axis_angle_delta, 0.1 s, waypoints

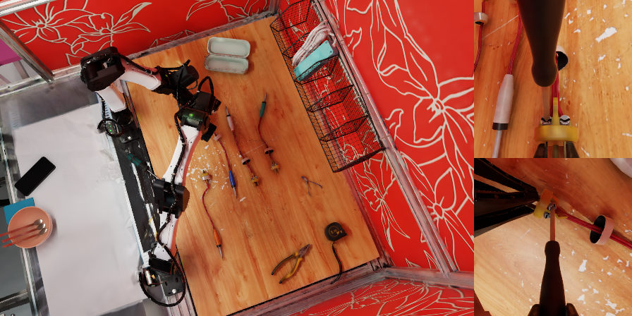R 276 118 118, 3 21 -98, 62 -77 -14, 18. L 305 196 41, 42 -67 -62, -85 -4 -53, 14. Camera 246 -350 1400, 9 24 -97, 94 -33 1

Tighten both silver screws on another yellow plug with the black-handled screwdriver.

right position: 0.3 0.0 0.3; rotation: 0.46 0.49 -0.74 23.0; gripper: 0.5
left position: 0.2 -0.4 0.7; rotation: -0.65 -0.59 -0.48 2.4; gripper: 0.6
